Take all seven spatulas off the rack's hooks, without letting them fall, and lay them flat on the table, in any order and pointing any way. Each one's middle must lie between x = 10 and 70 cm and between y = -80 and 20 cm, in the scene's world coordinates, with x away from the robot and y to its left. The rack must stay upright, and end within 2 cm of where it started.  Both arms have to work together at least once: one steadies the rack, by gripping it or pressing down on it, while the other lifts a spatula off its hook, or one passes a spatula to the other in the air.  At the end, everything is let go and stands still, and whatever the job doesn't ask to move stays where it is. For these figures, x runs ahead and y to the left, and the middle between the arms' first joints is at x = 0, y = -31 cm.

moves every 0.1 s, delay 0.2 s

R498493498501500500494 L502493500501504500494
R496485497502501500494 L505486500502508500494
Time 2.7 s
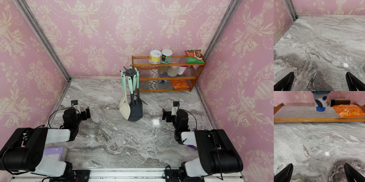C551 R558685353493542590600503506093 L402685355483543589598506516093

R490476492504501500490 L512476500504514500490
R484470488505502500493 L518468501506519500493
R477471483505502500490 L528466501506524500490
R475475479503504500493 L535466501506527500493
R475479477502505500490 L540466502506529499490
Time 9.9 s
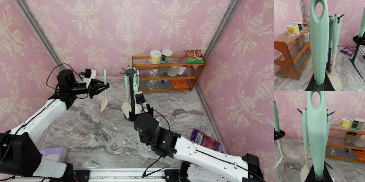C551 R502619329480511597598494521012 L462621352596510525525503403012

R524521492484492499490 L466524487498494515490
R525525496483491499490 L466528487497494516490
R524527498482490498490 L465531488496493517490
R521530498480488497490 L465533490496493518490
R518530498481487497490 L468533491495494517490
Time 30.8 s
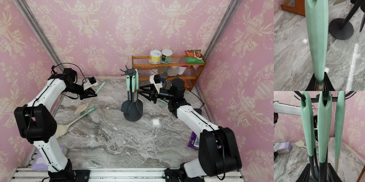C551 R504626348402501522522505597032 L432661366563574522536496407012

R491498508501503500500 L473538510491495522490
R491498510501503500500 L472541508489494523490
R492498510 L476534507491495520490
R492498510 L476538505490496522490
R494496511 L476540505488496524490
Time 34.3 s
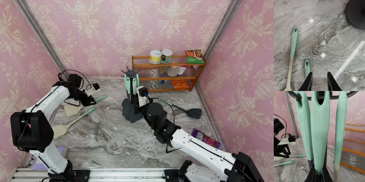C551 R497625341450506586587504550012 L430670358538589526564495423027

R509474490504502502490 L525479487513491490500
R511475486505502503490 L527476488515491490500
R513477484505502503490 L528475489516490489500
R514481485504503502490 L524479490514490491500
R517490484499502499490 L524476491516489490505
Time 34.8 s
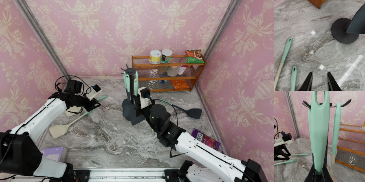C551 R499622336449505586586504550012 L441662349547578542570496429027

R518497484495501496490 L523474494517487491505
R518501485494501495490 L520478494516487492500
R521508488491500494490 L521473496517486492500
R523513491489499493490 L521472498518485491500
R523513494489499494490 L518475498517485492500
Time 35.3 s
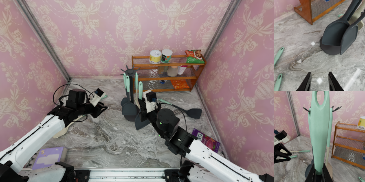C551 R505621329450511586586503550012 L455653340554563556574496433031

R525516500488498493490 L518472499518484491500
R525519503487497493490 L518469501519483490500
R521515505488496494490 L515471502518483490500
R519515506488494493490 L515468503519483490500
R515513507489493493490 L513466505519482490500
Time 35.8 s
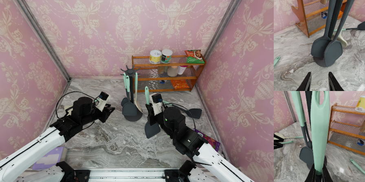C551 R515632329452531582587503549012 L467647335556549567578498437031

R514512510490493493490 L513466504519483490500
R506506506494493495490 L504474507515484492500
R504503505496493496490 L500479510513484493500
R503498506498494496490 L499484511511485494500
R505496509499495497490 L502485508511488495500
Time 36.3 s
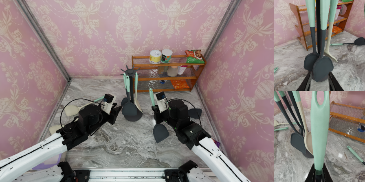C551 R522643331453551572585505552012 L476636333552531579583500445031

R506495510500496497490 L501484507510489495500
R504494508500496497490 L499484506510490495500
R503493508501497498490 L499484506509490495500
R503492508501497498490 L499485505509491495500
R504493509501498498490 L499485505508491496500
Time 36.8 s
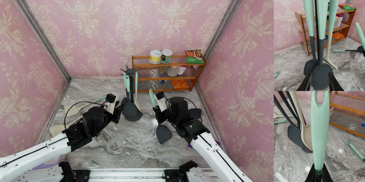C551 R525646332453557567584505554012 L480634333549524584586501449031

R504492509501498498490 L499484505508491496500
R503490508502498499490 L497486505507492496500
R502488507503498500490 L496486505506492496500
R500486507504498500490 L494486505506493496500
R500486507505498500490 L494487504506494497500
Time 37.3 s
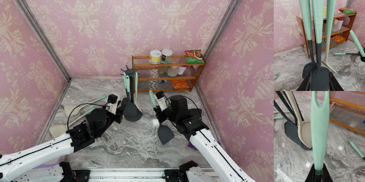C551 R526649333454561564583505555012 L482633333547520586587501452031

R500486507505499500490 L495487504505494497500
R500486507505499501490 L494488504505494497500
R500487506504499501490 L495491503504495498500
R500491505503500501490 L496493503503496499500
R499495503 L497497502502498500500
